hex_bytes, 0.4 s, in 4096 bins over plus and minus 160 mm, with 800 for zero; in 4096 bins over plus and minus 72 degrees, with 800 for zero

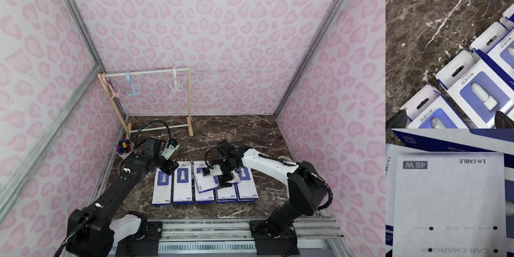R 116 790 329, -42 90 -12, -25 1 97, 97. L -111 720 391, 39 80 45, 76 0 -65, 83. Camera 876, 0 77 64, 100 0 0

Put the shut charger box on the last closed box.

88A7FB70B7A382C7DC001800800800800800800005
